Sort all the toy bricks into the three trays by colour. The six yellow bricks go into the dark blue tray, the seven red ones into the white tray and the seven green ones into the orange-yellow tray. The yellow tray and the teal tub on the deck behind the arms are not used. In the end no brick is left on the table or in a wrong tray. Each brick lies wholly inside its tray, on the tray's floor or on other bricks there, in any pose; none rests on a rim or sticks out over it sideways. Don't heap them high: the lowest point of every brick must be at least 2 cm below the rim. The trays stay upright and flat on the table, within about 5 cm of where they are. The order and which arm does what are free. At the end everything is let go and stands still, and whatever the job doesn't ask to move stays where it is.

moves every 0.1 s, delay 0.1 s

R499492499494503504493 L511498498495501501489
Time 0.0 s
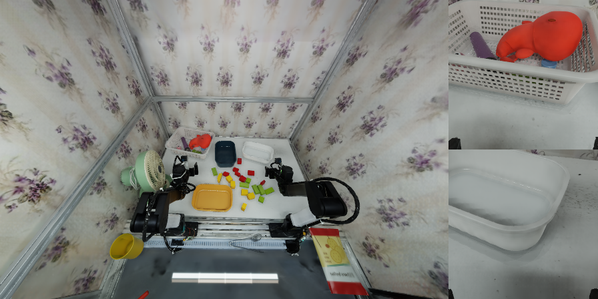C549 R588696384495542591599494509090 L443683381501529596600499499089

R499484498488506508493 L522497496490501502489
R498475497485509512482 L531494494486502503474
R496472495483511514486 L532492495484501503480
R494487486478512514481 L527500492480499504470
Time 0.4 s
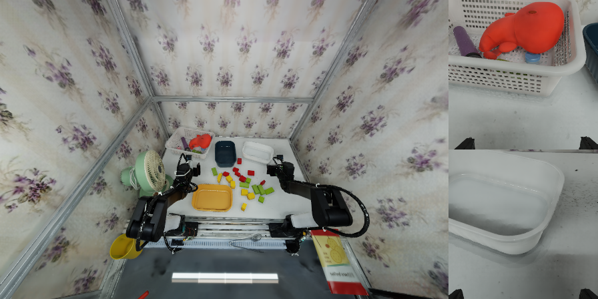C549 R588688385496548587600503503069 L453681380506538592600501493060

R494499479474513514487 L526508489476499505480
R494502476474514513482 L524510487475499505488
R495498475475516512488 L524510486475499505500
R495495476477517511484 L523512486475499505500
